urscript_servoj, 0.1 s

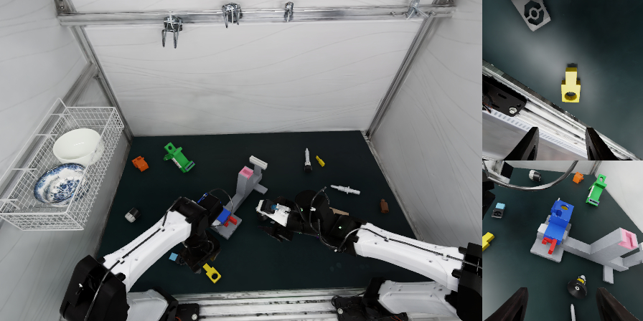R joints 49 70 42 -3 -7 -23, 233 -5 172, 46 71 -53, 89 -36 27, 69. L joints -35 74 52 -74 10 -76, 125 185 96, -19 -8 -98, 66 -75 -7, 49. Camera -129 82 875, 64 -2 -77, -4 -100 -1
servoj([0.8472, 1.2209, 0.7319, -0.0603, -0.1277, -0.4015]) # right
rq_move(60) # right
servoj([-0.6126, 1.2869, 0.9068, -1.2940, 0.1682, -1.3235]) # left
rq_move(114) # left

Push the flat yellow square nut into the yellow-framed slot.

rq_move(57) # right
servoj([-0.6202, 1.2693, 0.8402, -1.1350, 0.0166, -1.3733]) # left
rq_move(113) # left
